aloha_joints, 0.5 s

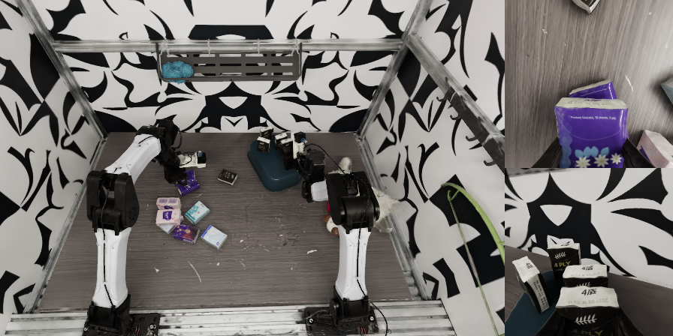R joints 6 127 65 56 -18 -1, 574 -204 114, 92 38 -10, 39 -92 -1, 34. L joints -10 134 119 -68 12 68, 471 183 61, 7 -23 -97, -98 -20 -3, 43. Camera -117 -31 879, 61 -4 -79, -4 -100 2
[-0.183, 2.339, 2.072, -1.180, 0.216, 1.186, 0.49, 0.098, 2.215, 1.135, 0.979, -0.311, -0.020, 0.39]

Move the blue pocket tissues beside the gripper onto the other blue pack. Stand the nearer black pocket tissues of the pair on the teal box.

[-0.186, 2.339, 2.059, -1.186, 0.251, 1.201, 0.42, 0.105, 2.236, 1.142, 1.051, -0.301, -0.015, 0.33]
